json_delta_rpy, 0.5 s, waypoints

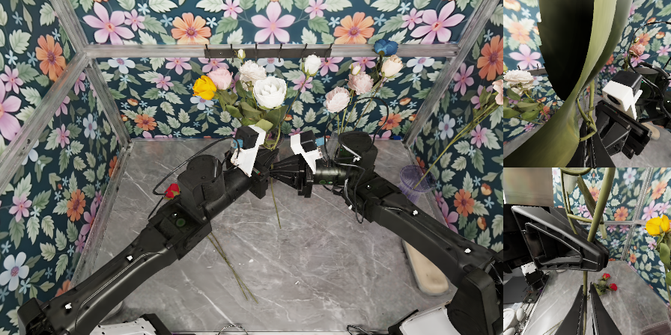R 301 19 360, 8 100 -5, 100 -8 0, 8. L 302 19 420, 70 -71 1, -71 -70 0, 4. Camera -119 61 886, 63 0 -77, 0 -100 0

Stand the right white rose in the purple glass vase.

{"right": {"position": {"x": -1.3, "y": 0.3, "z": -0.5}, "rotation": {"roll": 0.0, "pitch": 0.2, "yaw": 0.3}, "grip": 0.00}, "left": {"position": {"x": 0.4, "y": 0.2, "z": -0.5}, "rotation": {"roll": 0.0, "pitch": 0.0, "yaw": 0.2}, "grip": 0.01}}
